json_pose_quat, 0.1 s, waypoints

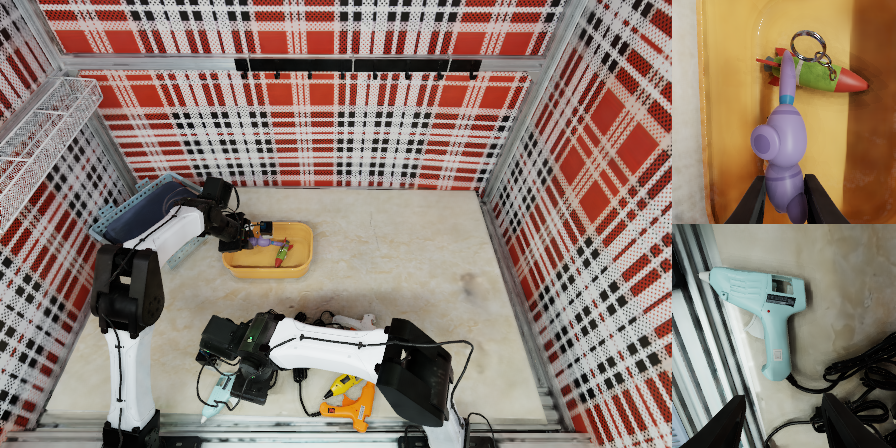R 125 94 87, 3 22 -98, 98 -19 -1, 55. L 502 164 67, 31 -35 -88, -94 -1 -33, 26. Camera -116 -71 894, 64 -1 -77, 0 -100 1
{"right": {"position": [0.125, 0.094, 0.087], "rotation": [0.074, -0.767, -0.632, -0.081], "gripper": 0.055}, "left": {"position": [0.502, 0.164, 0.067], "rotation": [0.006, 0.668, -0.704, 0.241], "gripper": 0.026}}

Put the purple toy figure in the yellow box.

{"right": {"position": [0.125, 0.095, 0.087], "rotation": [0.070, -0.769, -0.630, -0.085]}, "left": {"position": [0.500, 0.170, 0.057], "rotation": [0.000, 0.677, -0.700, 0.227], "gripper": 0.000}}
